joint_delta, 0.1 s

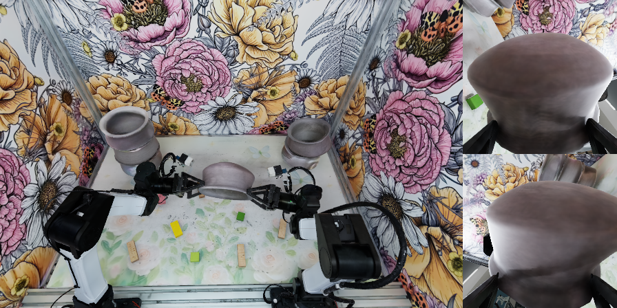R joints -4 87 20 75 -77 75, 277 -158 202, 28 96 3, 38 -8 -92, 93. L joints -21 111 51 62 74 -71, 321 3 195, -10 -99 1, -36 4 93, 93. Camera -121 -67 862, 66 -4 -75, -6 -100 0

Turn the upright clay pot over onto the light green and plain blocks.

R550500555462478251500 L507428470490537753500
